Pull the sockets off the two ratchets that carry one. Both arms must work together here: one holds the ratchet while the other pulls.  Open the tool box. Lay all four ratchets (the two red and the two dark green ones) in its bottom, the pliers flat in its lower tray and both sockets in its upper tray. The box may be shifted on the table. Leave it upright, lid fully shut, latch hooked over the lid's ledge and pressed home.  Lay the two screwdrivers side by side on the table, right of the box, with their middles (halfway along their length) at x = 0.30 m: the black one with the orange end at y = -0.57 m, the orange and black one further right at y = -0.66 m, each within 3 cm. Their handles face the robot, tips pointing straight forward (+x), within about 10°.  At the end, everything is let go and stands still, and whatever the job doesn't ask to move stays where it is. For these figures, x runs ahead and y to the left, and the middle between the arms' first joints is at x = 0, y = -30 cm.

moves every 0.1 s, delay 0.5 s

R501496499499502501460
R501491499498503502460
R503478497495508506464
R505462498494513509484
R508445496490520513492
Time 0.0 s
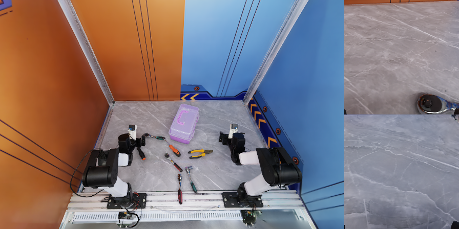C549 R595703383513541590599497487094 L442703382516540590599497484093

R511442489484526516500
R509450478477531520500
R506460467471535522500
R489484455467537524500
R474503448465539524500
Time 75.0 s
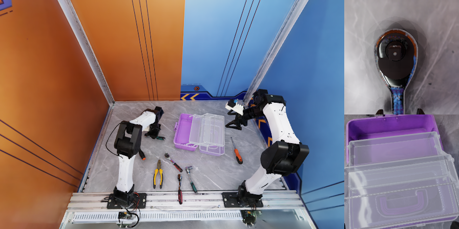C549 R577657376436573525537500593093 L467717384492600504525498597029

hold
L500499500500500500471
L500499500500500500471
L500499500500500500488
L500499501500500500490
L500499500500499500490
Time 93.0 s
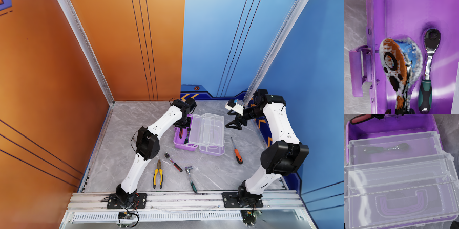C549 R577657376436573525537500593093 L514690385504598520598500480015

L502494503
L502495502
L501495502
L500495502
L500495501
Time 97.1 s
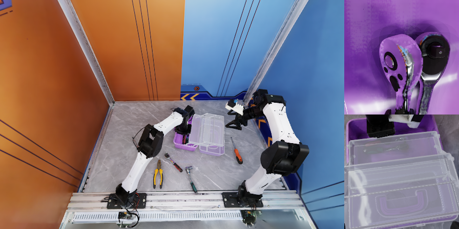C549 R577657376436573525537500593093 L521713386519598507596482478015

L503504495496500496490
L502504495496500497490
L501504496497500498490
L500504496497500499490
L500504496
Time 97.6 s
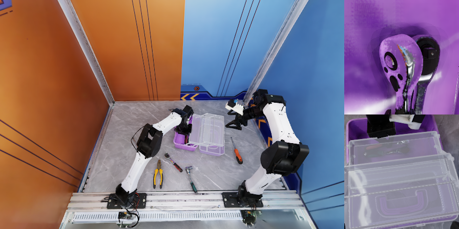C549 R577657376436573525537500593093 L525713386528596506594474477015

L500504496
L500504496
L499504497
L499504497
L499504497
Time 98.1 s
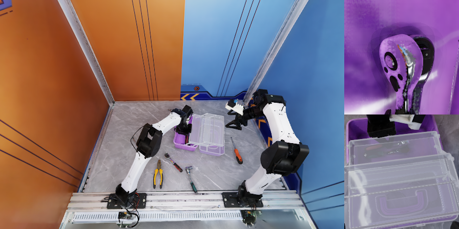C549 R577657376436573525537500593093 L525713386531595504593470478015

L499503497
L498503498
L498503498
L498503498
L498503498
L498503498
L498503498
L499503498
L499503498
L498503498
L498503498
L498503498499500501514
L499503498499500501508
L499502499499500501506
L502498504
L504497507503500498500
L504497507503500498500
L504497507503500498500
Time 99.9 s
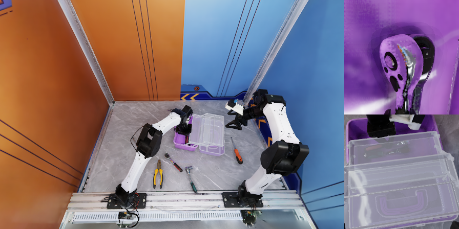C549 R577657376436573525537500593093 L524714384530595502593471479025

L499486508505499502500
L493475508506498506500
L488460508509498509500
L482450506511497512500
L479447499512497514500
L478442493513497514500
L478443482513490512500
L477448473511483510500
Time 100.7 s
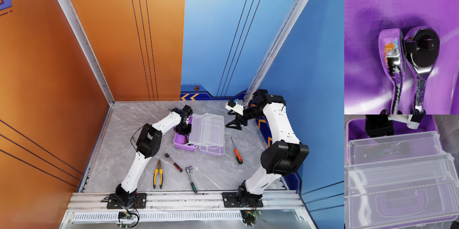C549 R577657376436573525537500593093 L524709386528596505594473479023

L476465457509474508500
L474482446506467507500
L474494436506461507500
L476494436508456505500
L476493435510453504500
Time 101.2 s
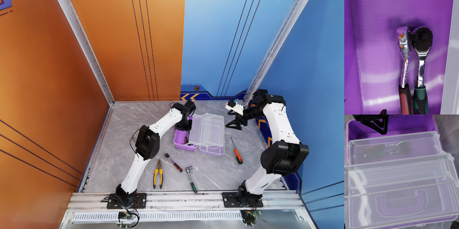C549 R577657376436573525537500593093 L519694382515597518598489481023

L474492434510451503500
L472493440509453504500
L470495446508456505500
L472495461507464505500
L472496472506472506500
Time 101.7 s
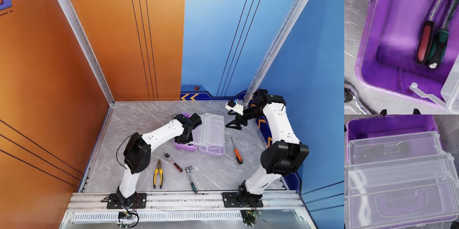C549 R577657376437573525537500593093 L514692354497598522598499519023

L475494486505481505500
L478494494505488505500
L480494499504493505500
L482494500503496506500
L482494500503497506500
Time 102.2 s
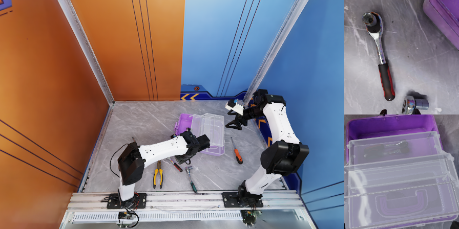C549 R577657376437573525537500593093 L511691333485596524581498558023

L483494500503498506500
L485495500502499505500
L489497500501500504500
L494499500
L498501500
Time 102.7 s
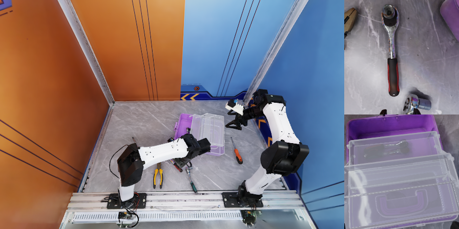C549 R577657376436573525537500593093 L509691331483596524575497566023

hold
hold
hold
hold
hold
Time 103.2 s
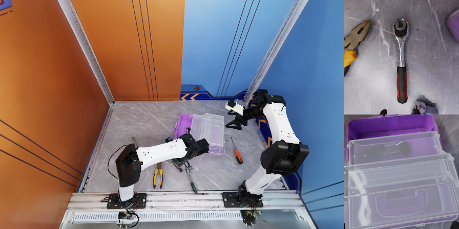C549 R577657376437573525537500593093 L505689331478594526575499567023

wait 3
L495515507500500500500
L490529515500499500500
L485542523
L486544530503499497500
L496540526504500495500
L504536520504502494500
L511529515504502494500
L511529511503502496500
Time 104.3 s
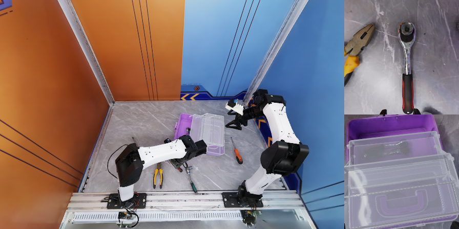C549 R577657376437573525537500593093 L500697333474594523573504568023

L508527509503501497500
L506525507
L505517506
L505511506
L504506505
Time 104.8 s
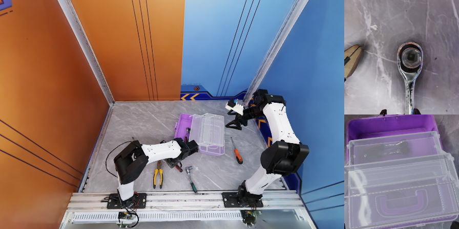C549 R577657376437573525537500593093 L497711338477594524573501568023

L502506504
L500506503
L500505503
L499505503
L500503502
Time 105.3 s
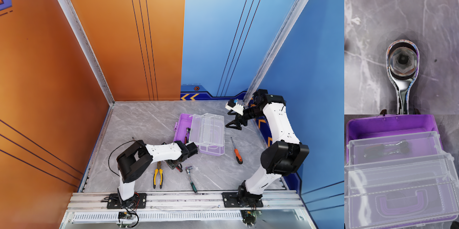C549 R577657376437573525537500593093 L499716339479594526573498568023

hold
hold
hold
hold
R500500500500500500495 L499500500499500501477
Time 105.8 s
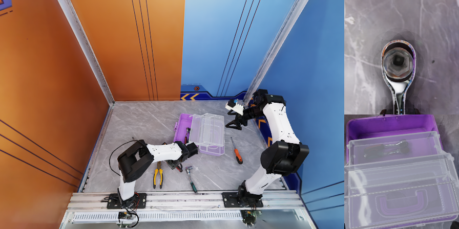C549 R577657376437573525537500593093 L499717340479594526574498568023

R500500500500500500495 L500500500499500501477
R500500499500500500494 L500500500499500500488
R500500500500500500494 L500500500499500500488
R500500499500500500494 L500500500500500500488
R500500500500500500494
R500500499500500500494
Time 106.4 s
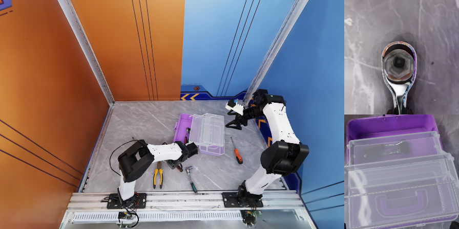C549 R577657376437573525537500593089 L499717340478594527574498568012

R500500500500500500494
R500500500500500500494
R500500500500500500494
R500500500500500500494
R500500500500500500494
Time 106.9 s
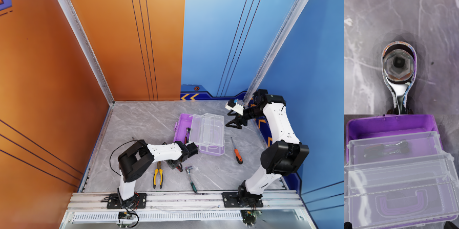C549 R577657376437573525537500593079 L499717340478594527574498567012

R500500500500500500494
R500500499500500500494
R500500500500500500494
R500500500500500500494
R500500500500500500494
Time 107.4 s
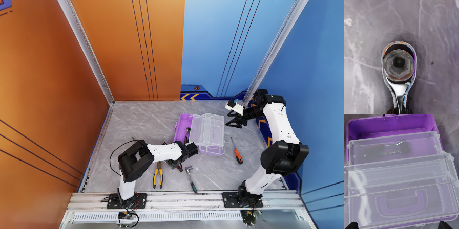C549 R577657376437573525537500593069 L499717340478594527574498567012

R500500500500500500494
R500500500500500500494
R500500500500500500494
R500500500500500500494
R500500500500500500494
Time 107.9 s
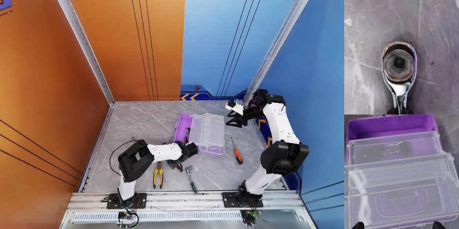C549 R577657376437573525537500593059 L499717340478594527574498567012

R500500500500500500494
R500500500500500500494
R500500500500500500494
R500500500500500500494
hold
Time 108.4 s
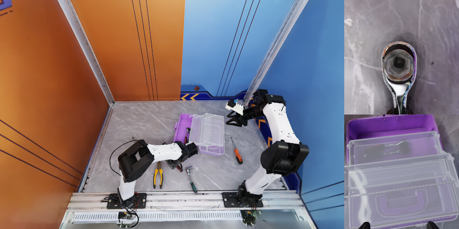C549 R577657376437573525537500593049 L499717340478594527574498567012

hold
hold
hold
hold
hold
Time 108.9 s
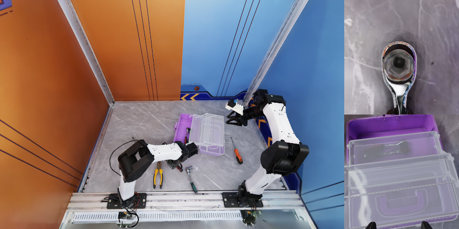C549 R577657376437573525537500593039 L499717340478594527574498567012

hold
L499487500
L499475500
R483501498501499502500 L500465500500505498490
R466502497501498505500 L503457501502510494490
R446501496501496508500 L504444501504522487490
R433495497503496511500 L504433501505532481490
R429492499505497513500 L502433505505540478490
R429492501504498515500 L503438511506545478490
R430490504505499516500 L504448522506548478490
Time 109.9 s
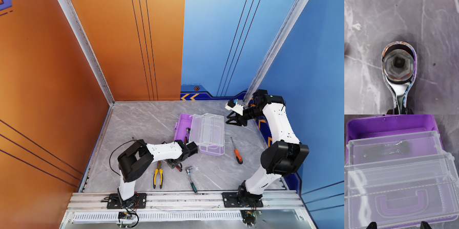C549 R575659375436573524536501593039 L498713340477594526575500566012

R429489506505499516500 L506454529507551477490
R428488506505499516500 L508458533509551477490
R427486506506499517500 L512457534511551476490
R432484506506499516500 L519455529512546476490
R437485507505500516500 L523454527513540477490
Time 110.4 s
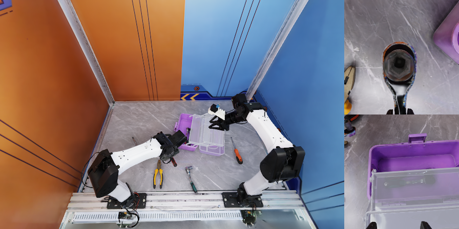C549 R547662371426565517527506596039 L493691344510594532592479534012

R451485510505501513500 L523461516512532481490
R462491511504501511500 L520468508510525485490
R477494512503502507500 L518472503509517488490
R487494511503502505500 L517474503508512489490
R493494509503502503500 L516475504508508490490
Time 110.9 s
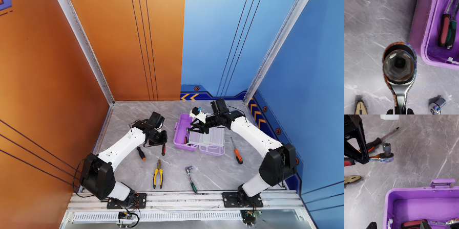C549 R521662368417553514521508597039 L488683358540589521591460494012

R495495508503502502500 L515475505508506491490
R495496507503502502500 L514475507508505491490
R495496507504501502500 L513476507508504491490
R496497506503501501500 L512478506507504492490
R497499504 L509484505506503494490
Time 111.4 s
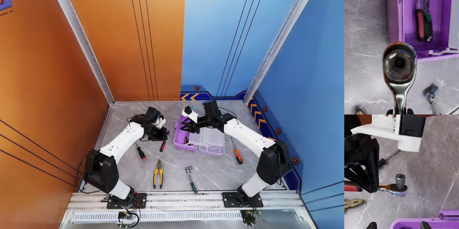C549 R512661369413547514521509597039 L490682358549586514586454478012

R498500502 L505488504505501496490
L503491503504500498490
R500498500 L501494501503500499490
L500496500
hold
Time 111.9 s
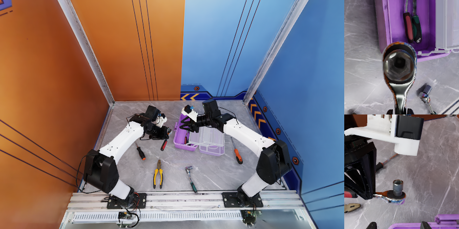C549 R511661371412546516522508597039 L493678359554583515583450473012

hold
hold
hold
R489501502
R478503504
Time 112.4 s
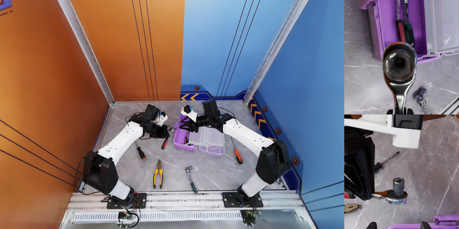C549 R511661371413546517522507597039 L493675360557581517581449471012

R469506507501500501500
R466506510
R473504511502502502500
R478501512502502502500
R482501511503502502500
R483502510503502502500
R486505507502501502500
R488507506
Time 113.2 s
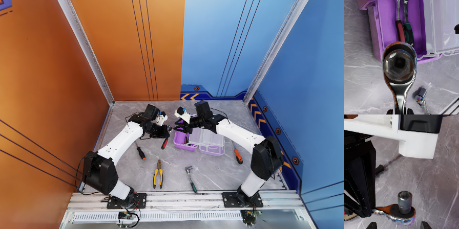C549 R501666371413547514520508598039 L493675360557581517581449471012

R493503506
R496501505
R498500503
R498500503
R499501502
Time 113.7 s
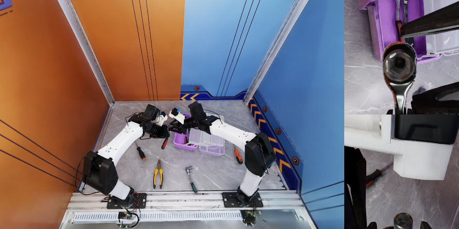C549 R495669373413546515521508597039 L493675360557581517581449471012

R499501502
R499501501
hold
hold
hold
